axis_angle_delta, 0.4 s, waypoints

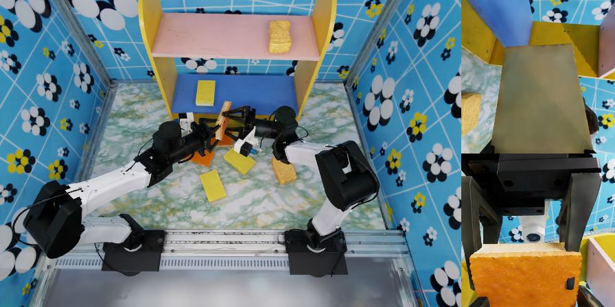R 318 -3 254, 13 99 6, 19 -9 98, 69. L 298 13 250, 61 -77 -18, 15 -11 98, 61. Camera -151 -25 899, 49 1 -87, 0 -100 0

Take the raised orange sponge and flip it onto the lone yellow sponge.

right position: -0.6 -2.8 -0.1; rotation: -0.15 0.68 -0.72 5.6; gripper: 9.4
left position: 0.0 0.0 0.4; rotation: -0.88 -0.45 0.16 0.8; gripper: 4.3
